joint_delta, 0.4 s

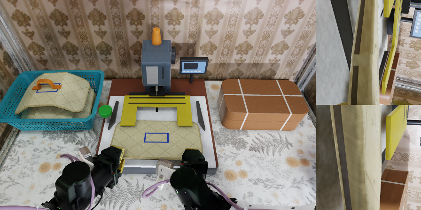R joints 50 97 36 32 48 -67, 337 -79 109, 95 0 -33, 33 -1 95, 17. L joints -32 89 18 56 -2 -95, 339 123 109, 86 -44 -26, 28 -3 96, 17. Camera 8 -4 704, 66 3 -75, 2 -100 -2

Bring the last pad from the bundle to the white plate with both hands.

R459490608305428529505 L494457641204482520506
